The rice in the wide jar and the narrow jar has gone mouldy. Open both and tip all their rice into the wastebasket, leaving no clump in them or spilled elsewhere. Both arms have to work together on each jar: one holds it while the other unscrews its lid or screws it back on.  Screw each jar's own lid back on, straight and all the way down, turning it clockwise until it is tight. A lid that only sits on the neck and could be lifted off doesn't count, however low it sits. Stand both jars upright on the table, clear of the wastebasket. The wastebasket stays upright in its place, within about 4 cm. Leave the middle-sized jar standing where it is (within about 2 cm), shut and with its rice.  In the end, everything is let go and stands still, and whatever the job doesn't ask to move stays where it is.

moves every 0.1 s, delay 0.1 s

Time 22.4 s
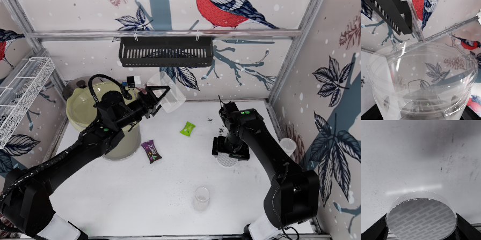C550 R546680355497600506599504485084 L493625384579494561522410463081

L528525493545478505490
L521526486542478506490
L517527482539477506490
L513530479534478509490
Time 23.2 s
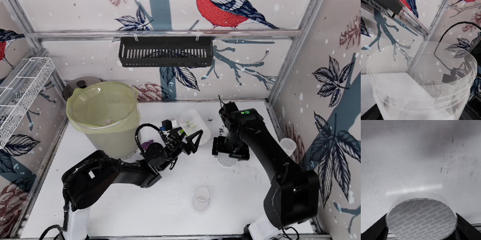C550 R546680355497600506599504485084 L517663374569480569557456431081

L507558489513484524490
L506563488511486526490
L505564487510488527490
L500555489508490522490
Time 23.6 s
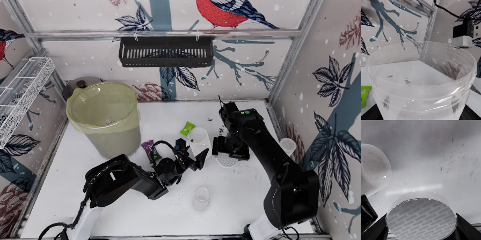C550 R546680355497600506599504485084 L523685370567493574571480433081

L496546493506492518490
R492499507501497500490 L493527498505493510490
R483498513501495500490 L492515500504494505490
R467499522501491500490 L493507500503495502490
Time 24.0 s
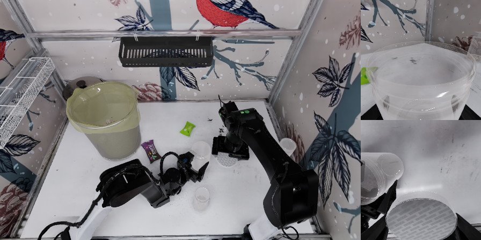C550 R545680356497600506599504485084 L523703367565505576576497435081

R454501527502487500490 L494504499503496501490
R449505526501486500490 L494503499502496500490
R449509523500487500490 L495502499502496500490
R461511517499490499490 L495502500502496500490
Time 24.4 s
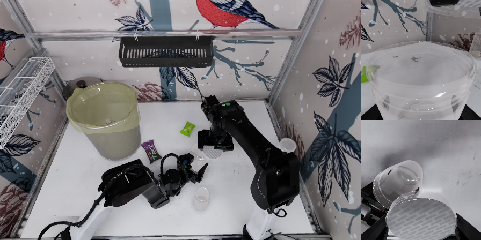C550 R530680364496600507600504499084 L523704367565505576576498435081

R471512511499493499490 L495502500502496500490
R486508504499496499490 L495502500501496500490
R494503501 L495502499501496500490
R497500501 L495502499501497500490
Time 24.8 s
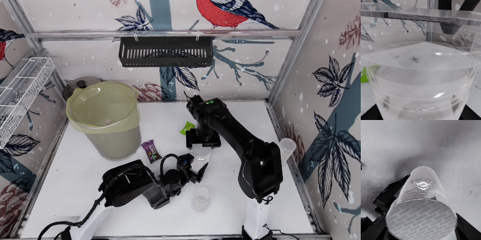C550 R521684368496600505600504506084 L523704367564504577577499436081

R498500501 L496502499
R498500500 L497502499
L497502499
L498502499
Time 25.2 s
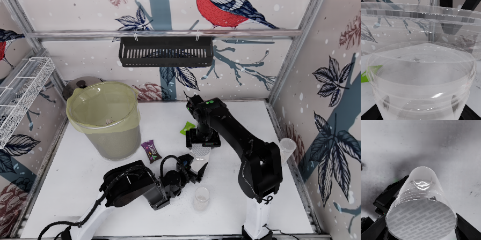C550 R521684368496600505600504506084 L522704367562503578578499438081

L499502499
L500502499
L500502499
hold
L500502500
L500502500
L500502500
L500502500
L500502500
L500502500
R500504499499500500490 L500502500
R499506497498500499490 L500502500
R499511497496500498490
R500515497495500498490
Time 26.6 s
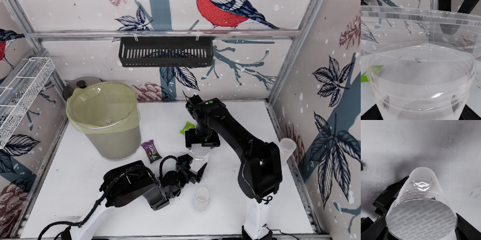C550 R521684368496600505600503507084 L522704367562502579579499438081

R501516498495500498490
R501513498496500498490
R501512499496500499490
R501511499496500499490
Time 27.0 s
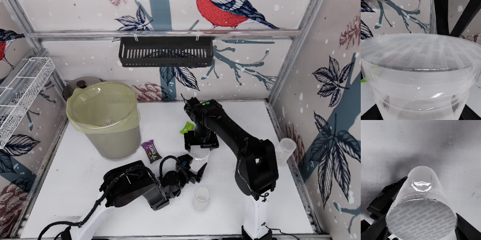C550 R520688368499600501600501507084 L522704367562502579579499438081

R501511499496501499490
R501510498497503499490
R501509498497506499490
R501509498497508499490
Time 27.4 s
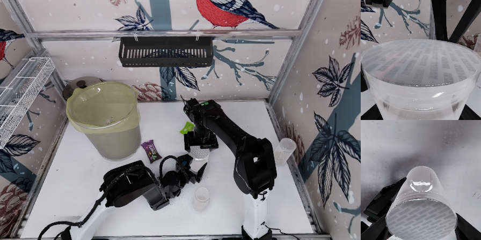C550 R520689368499600500600501507084 L522704367562502579579499438081

R501508499497528500490
R501507499497546500490
R501506499498565501490
R501505499498576501490
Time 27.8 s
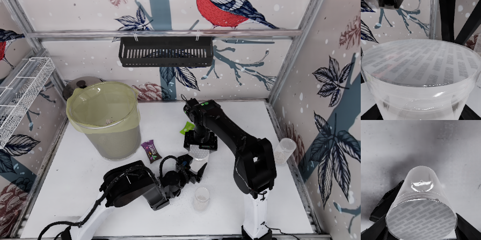C550 R521689368499600500598501482084 L522704367562502579579499438081

R500504499498581502490
R500503499499582502490
R500502499499572502490
R500501499499563503490
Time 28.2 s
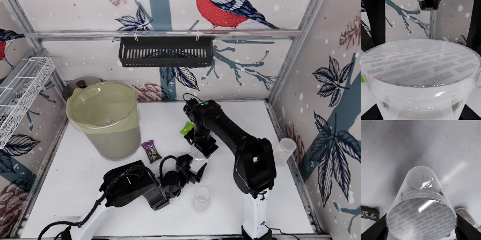C550 R521689368499600500562501422084 L522704367562502579579499438081

R500501500500543502490
R500501500500528502490
R500501500500517502490
R500501500500511502490
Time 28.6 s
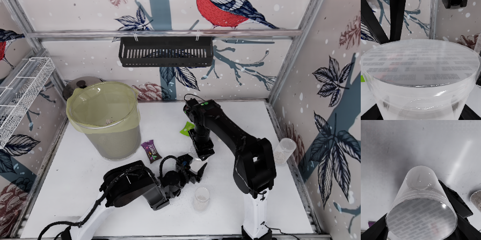C550 R521689368499600500530501404084 L522704367562502579579499438081

R500501500500509502490
R500501500500509502490
R500501500500509502514
R499501499500508502512
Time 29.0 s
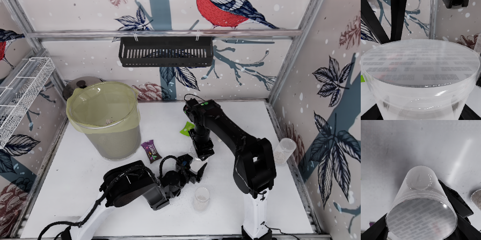C550 R521689368499600500528501404085 L522704367562502578578499438081

R499501499500507501509
R501499497
R502497497499497499500
R503497497499496499500
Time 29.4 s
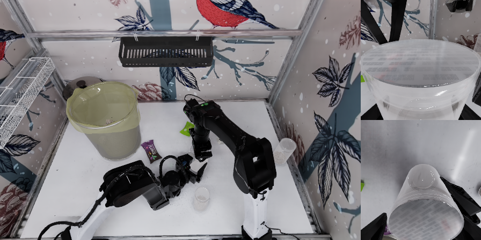C550 R520690369497600501517502401095 L522704367562502578578499438081

R503488497502496500500
R502480497504496501500
R504466489508495502500 L500500500500500500514
R505456481511494503500 L500500500500500500514
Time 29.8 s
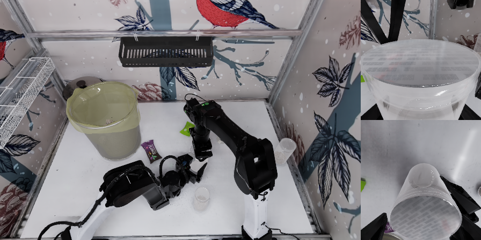C550 R520688368496600504518504402095 L522704367562503578578499438082

R509462462509490500500 L501489500501500498511
R510473447506487497500 L502467502505500492500
R511490437502484494500 L498459499506500490500
R513498436501483494500 L493454495506500490500
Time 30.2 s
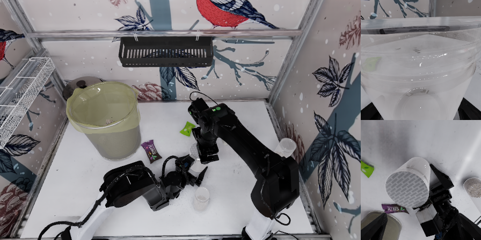C550 R522676356491599513525515404095 L521710366562511578578502438093

R509503437501481496500 L483450487505501491500
R503504439502480498500 L476448481505501492500
R496506443503478501500 L468450475504501492500
R492509447504477503500 L465452473504501493500
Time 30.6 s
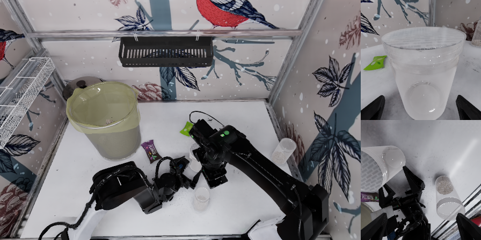C550 R524676335489599512542516411095 L514705360562514577578503437093

R492514461501481501500 L470456477505501492500
R491517474498485499500 L477458484505501491500
R492513490498491498500 L489463493506500490500
R494509497499494499500 L497467499506500489500
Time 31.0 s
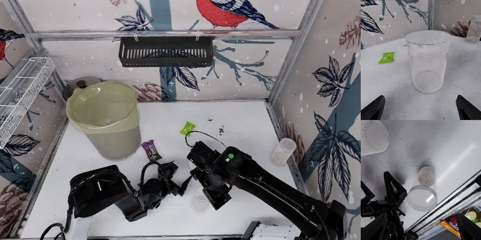C550 R523680321486598511557517420095 L503700351563517576577505436093

R496505500500496499500 L502469502506500489500
R498504500500497499500 L503469503506500489500
R499504500500497499500 L503469503506500489500
R499504499500497498500 L503469503506500489500
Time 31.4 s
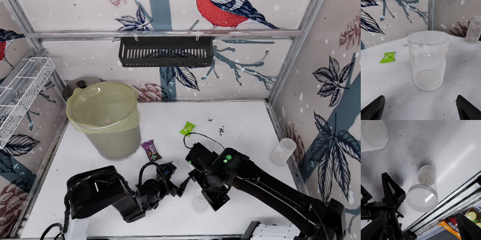C550 R522680321485598510558517420095 L503700351563517576576505436093

R499503499500497498500 L503470503506500489500
R499502500 L502473503505500490500
L501480503504500493500
L501487502503499495500
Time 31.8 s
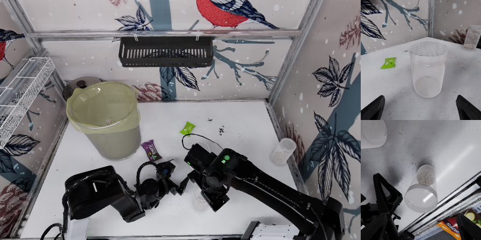C550 R521681320486599509560516422095 L503695351564511576577503436093

L501493501501500497500
L501497501
hold
hold
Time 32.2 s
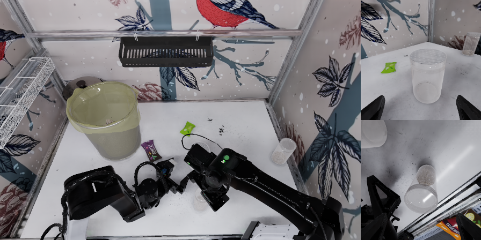C550 R521681320486599509561516422095 L503692351564507577577501436093

hold
hold
hold
hold
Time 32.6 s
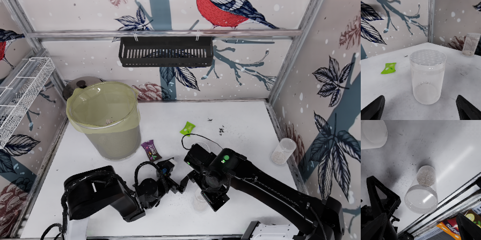C550 R521681321487599510561516422095 L504692351564507577577501436093

hold
R501500502499500500486
R502501503499500500486 L500502500
R502504503498500498492 L500502500
R501506503497500498500
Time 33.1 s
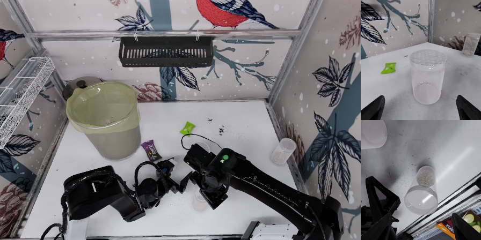C550 R521682321487599509561515422081 L504692351564507577577501436093

R500510502496501496500
R500511502495501496500
R500512502495501495500
R500512502495501496500
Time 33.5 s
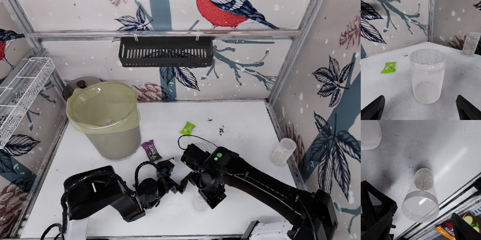C550 R521685321492600505562509422081 L504692351564508577577501436093

R499510502496501496500
R499508502496501497500
R500504502
R500500502
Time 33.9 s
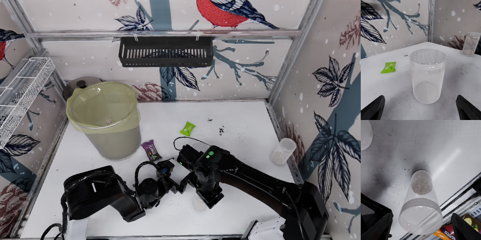C550 R521689322498600500562502422081 L504692351564508577577501436093

R500497502
R500497502
R500497502
R500497502
R499497501
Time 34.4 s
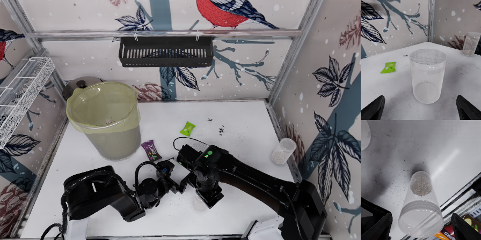C550 R521690322499600500562501422081 L504692351564508577577501436093

R499497500
R499498499
hold
hold
